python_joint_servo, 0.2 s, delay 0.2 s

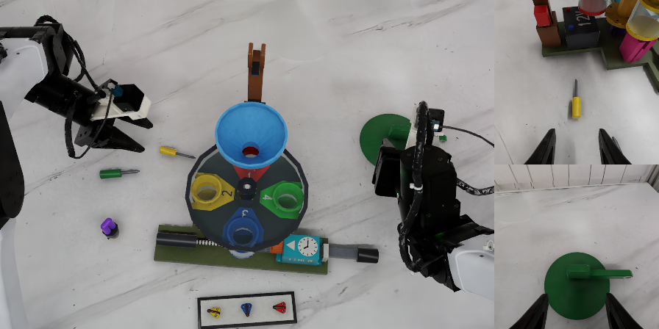R joints 18 83 25 25 22 13, 361 -249 79, 85 -11 -51, -12 -99 1, 56. L joints 0 135 104 -73 48 109, 401 179 52, -17 -75 -64, -97 22 0, 39. Camera -10 16 853, 41 -1 -91, -1 -100 1
right.servo_j([0.318, 1.442, 0.434, 0.438, 0.379, 0.230])
right.gripper.move(0.056)
left.servo_j([0.000, 2.361, 1.814, -1.268, 0.843, 1.894])
left.gripper.move(0.039)

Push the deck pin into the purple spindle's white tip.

right.servo_j([0.287, 1.541, 0.466, 0.514, 0.356, 0.214])
left.servo_j([-0.030, 2.359, 1.769, -1.188, 0.844, 1.846])
left.gripper.move(0.040)
